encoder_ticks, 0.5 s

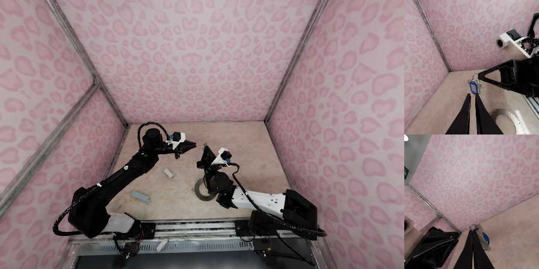R joints 62 73 36 54 53 27, 281 -68 317, 98 13 17, 21 -73 -65, 1. L joints -27 83 62 13 55 17, 302 -5 319, 14 -99 -9, -98 -12 -18, 9. Camera -101 -45 888, 63 0 -77, -2 -100 -1
2751,2876,2454,2664,2655,2361,1,1740,2992,2749,2200,2671,2246,9

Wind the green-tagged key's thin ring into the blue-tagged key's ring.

2747,2859,2475,2589,2650,2691,0,1716,2995,2838,2023,2617,2316,9
